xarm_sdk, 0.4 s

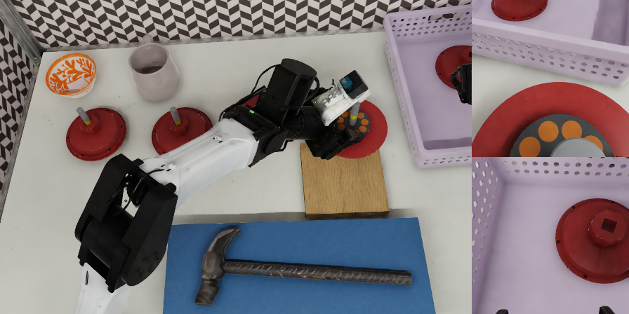R 550 -334 113, 69 18 -70, 22 -98 -4, 54. L 457 -111 99, 33 -75 -57, -91 -40 -1, 64. Camera -3 -6 847, 46 11 -88, 6 -99 -10
right.set_servo_cartesian([549.5, -334.3, 112.9, -176.5, -45.3, 10.0])
right.set_gripper_position(483)
left.set_servo_cartesian([456.6, -111.0, 98.9, -179.4, -55.0, -66.6])
left.set_gripper_position(576)

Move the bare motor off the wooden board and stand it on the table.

right.set_servo_cartesian([506.7, -300.3, 147.0, -177.8, -49.5, 23.0])
right.set_gripper_position(486)
left.set_servo_cartesian([519.0, -114.9, 142.5, -176.0, -62.6, -54.3])
left.set_gripper_position(205)
